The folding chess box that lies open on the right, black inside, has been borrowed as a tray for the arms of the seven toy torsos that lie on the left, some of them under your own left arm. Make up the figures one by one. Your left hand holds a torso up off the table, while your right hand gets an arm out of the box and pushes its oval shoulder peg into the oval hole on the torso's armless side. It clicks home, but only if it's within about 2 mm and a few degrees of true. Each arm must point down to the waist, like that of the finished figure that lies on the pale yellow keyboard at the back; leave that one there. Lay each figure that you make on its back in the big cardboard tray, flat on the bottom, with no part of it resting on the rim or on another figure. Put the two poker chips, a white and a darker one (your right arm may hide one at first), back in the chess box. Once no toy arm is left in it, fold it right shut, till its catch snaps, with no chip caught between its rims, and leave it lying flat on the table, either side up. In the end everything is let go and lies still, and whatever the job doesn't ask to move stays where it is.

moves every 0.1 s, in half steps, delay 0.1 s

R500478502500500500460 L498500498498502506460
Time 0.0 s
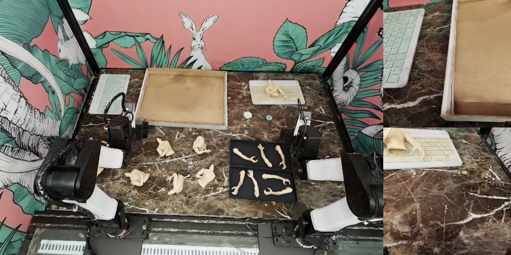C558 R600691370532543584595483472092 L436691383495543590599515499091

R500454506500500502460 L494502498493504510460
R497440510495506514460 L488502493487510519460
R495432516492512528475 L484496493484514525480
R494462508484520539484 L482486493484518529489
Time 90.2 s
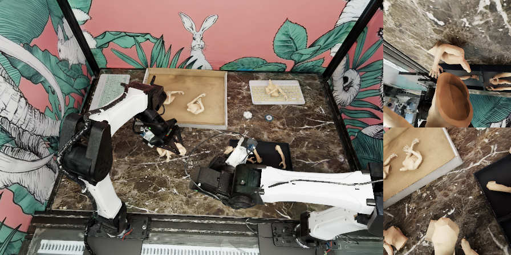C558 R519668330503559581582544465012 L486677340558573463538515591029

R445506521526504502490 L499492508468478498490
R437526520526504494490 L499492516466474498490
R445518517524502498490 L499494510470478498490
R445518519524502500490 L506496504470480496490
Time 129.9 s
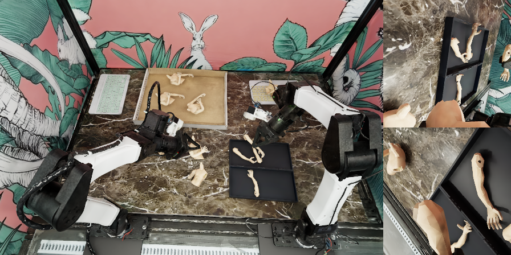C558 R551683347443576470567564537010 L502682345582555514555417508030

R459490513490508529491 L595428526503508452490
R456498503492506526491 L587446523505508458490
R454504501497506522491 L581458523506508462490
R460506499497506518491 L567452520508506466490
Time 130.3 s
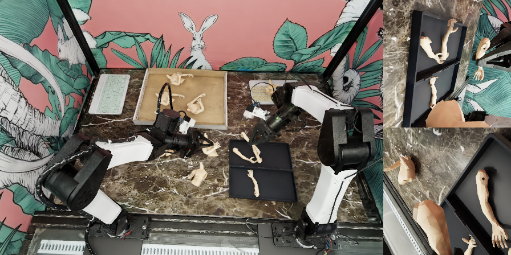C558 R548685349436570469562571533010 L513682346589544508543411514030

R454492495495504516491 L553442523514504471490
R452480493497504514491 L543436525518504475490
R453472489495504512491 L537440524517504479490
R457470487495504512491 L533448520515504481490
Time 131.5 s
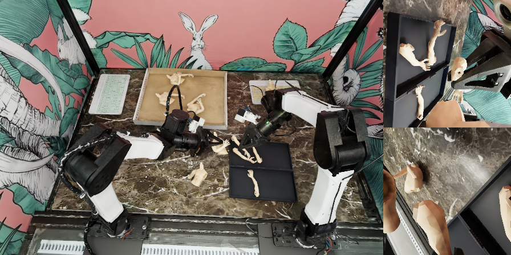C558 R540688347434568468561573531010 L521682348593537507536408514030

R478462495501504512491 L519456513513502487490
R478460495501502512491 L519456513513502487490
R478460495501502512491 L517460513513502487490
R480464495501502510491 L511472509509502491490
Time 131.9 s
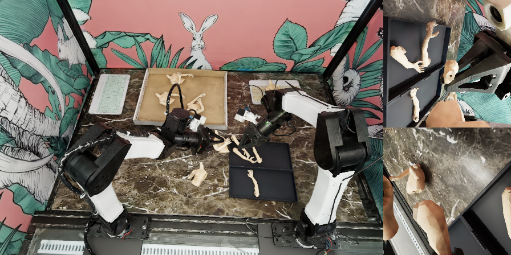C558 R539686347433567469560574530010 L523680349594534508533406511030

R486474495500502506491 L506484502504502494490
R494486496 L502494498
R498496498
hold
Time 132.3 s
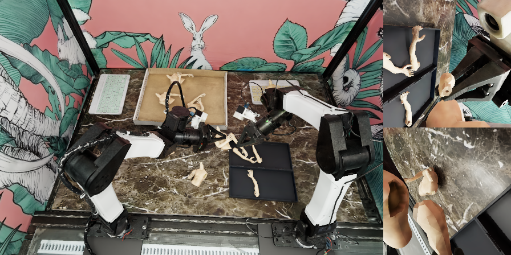C558 R537683346430565470557576531010 L524677350595531509530405508030

hold
hold
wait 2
R498496506498492496491
R496490506499486492491
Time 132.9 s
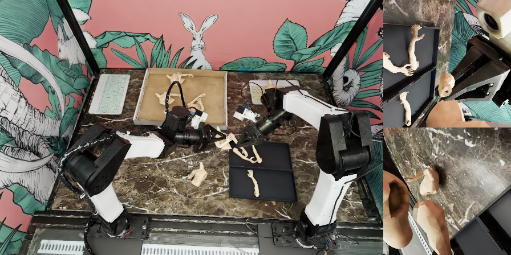C558 R537682346430565470557576530010 L524677350595530508530405508030

R492494501499486492491
R493510490495490492491
R491516479492492494491
R489518481492494494491
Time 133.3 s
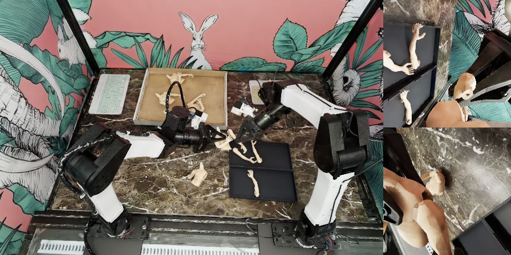C558 R535678348431566469557575533010 L524677350595531507530405509030

R489518483494496494491
R497518490494498494491 L500496502
R502518494496498496491 L500494502
R506518496496500494491 L502492502
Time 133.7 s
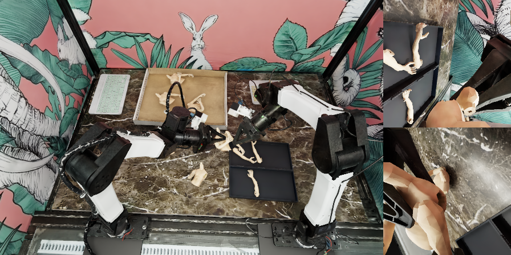C558 R533678346432565466556576534010 L523678350595532507531405510030

R506518496496500494491 L500494502
R506518496496500494491 L500494502
R506518496496498496491 L502494502
R506518496 L500494502
R506518496 L500494502
R504516496 L500494500
R504516496 L502492500
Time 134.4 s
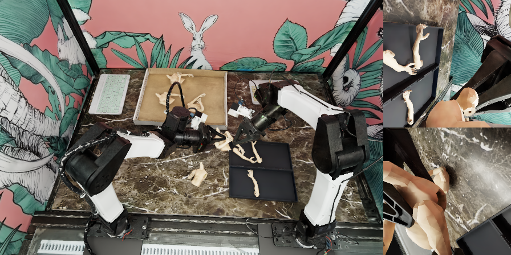C558 R533678346432565466557576533010 L523678350594532508531406510030

R504514496 L502490500
R504510498 L504488502
R504508498 L504488502
R502506500 L504486502
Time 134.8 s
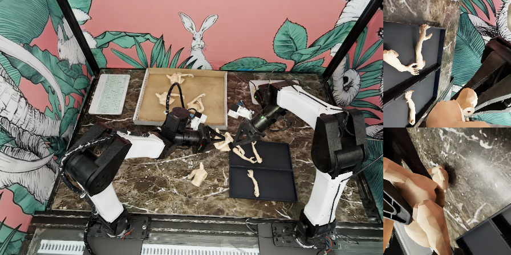C558 R533679346433565465557576533010 L523679350594533508532406510030

R502506500 L504486502
R502506500 L504486502
R502506500 L504486502
R502506500 L504486502
R502504500 L504486502
R502504500 L504486502
R502504500 L504486502
R502504500 L504486502
R502504500 L504486502
R502504500 L504488502
R502498494498502500491 L498504494502504500490
R503490488494502502491 L495522486502506504490
R505490488494502502491 L493526486500506504490
R505488490 L491526483500506504490
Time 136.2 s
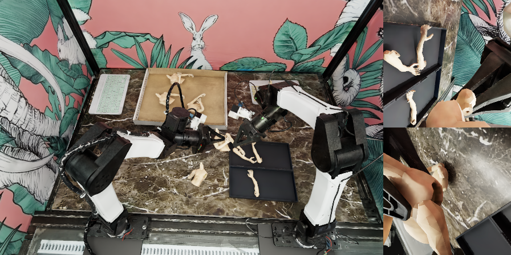C558 R533679345433565464557576531010 L523679350594533508532406509030

R520494501500504500491 L483522479498508504490
R534500506500506498491 L475518476498508502490
R538504508502506498491 L475514476498508500490
R539508514504506494491 L476508472496508500490
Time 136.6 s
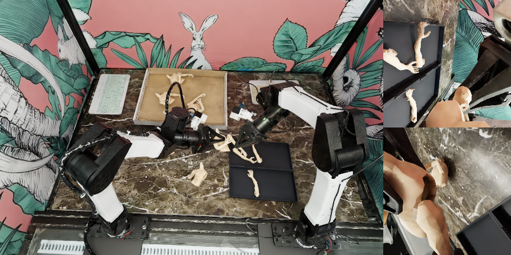C558 R535679344432564463556577530010 L523679349595532506531405507030

R533516520504506492491 L483498477496506500490
R515510519506504494491 L491500481494502504490
R491494517508502502491 L491532489483494513490
R483480515510502507491 L488560493475490522490
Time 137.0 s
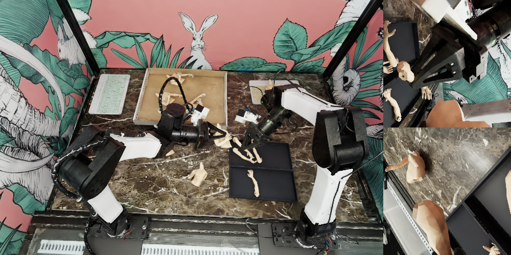C558 R541686345438569462563572529010 L523668348598520503520402494030

R477472511507502510491 L486574495470488526490
R471466508505504512491 L486580495468488528490
R467462508505504514491 L488584497468486528490
R465460508505504514491 L488590497468486530490
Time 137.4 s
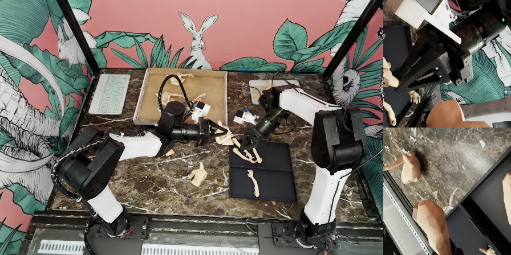C558 R540687345440570462564571530010 L524665349598518503518402492030

R465460508505504516491 L488594497466484530490
R471460510505504516491 L486594499466484530490
R475460512505506516491 L484596501466484532490
R477458513505506516491 L484598501468484532490
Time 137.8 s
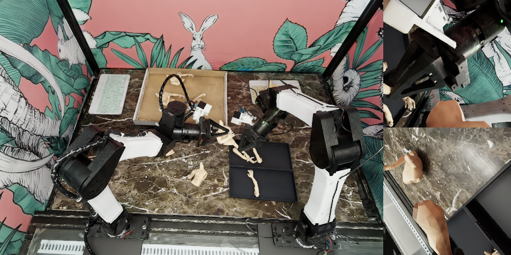C558 R539687344441570461564571531010 L525664348599517503517402492030

R477458513505506516491 L482598501468484532490
R477458515505506516491 L482602499466484532490
R477458515507506516491 L480600497466486532490
R479460513505506516491 L480594493468490530490
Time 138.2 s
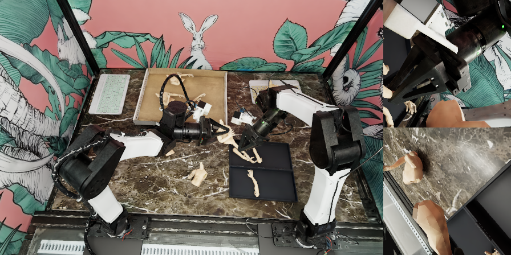C558 R538687344440570461564571531010 L525666350598519506519402494030

R481464509505504514491 L481578489472494524490
R486470505503504512491 L485556487479496519490
R492476501503502508491 L491536489485498513490
R496482500 L495522492490500507490
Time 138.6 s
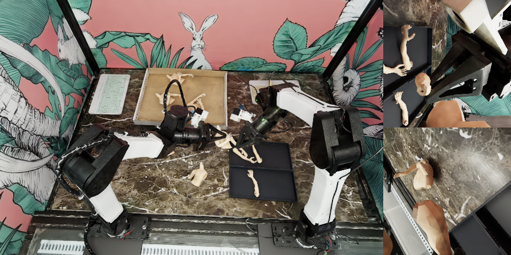C558 R536684346436567463560574530010 L523674350596528508528404504030

R500490498 L497512492494502504490
L498506494
L498502496
R502504498
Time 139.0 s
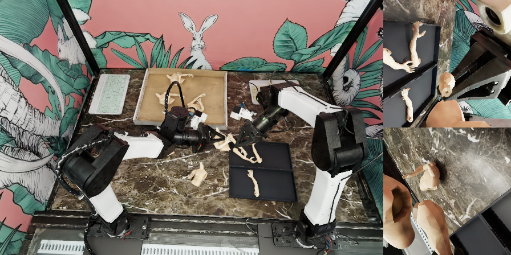C558 R536682346434567465559575531010 L523677349595531507531405507030

R502504498
R502504498 L500496498
L500496498
hold
hold
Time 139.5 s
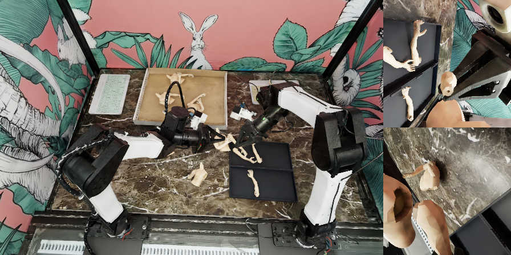C558 R536682346434566464559575531010 L523677349595531506531405508030

hold
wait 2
R500500496500502498491
R498496494
R493494492
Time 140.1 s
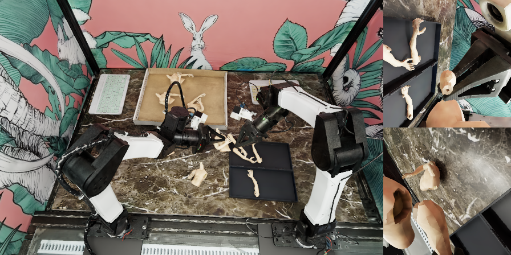C558 R536682346434566464559575531010 L523677348595531506531405508030

R488492493
R484494493
R482496495
R486498495
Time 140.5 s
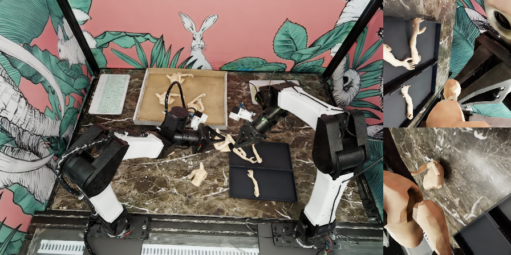C558 R534680344435567464559574531010 L523677348595531505530405508030

R490500497
R494500498
R494500498 L502498504
R494500498
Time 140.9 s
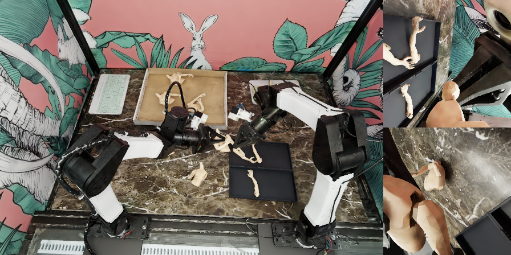C558 R533680344435567465560574530010 L523677348595531505530405508030

R494500500 L500498504
R494500500 L500500504
R496500500 L500498504
R496500498
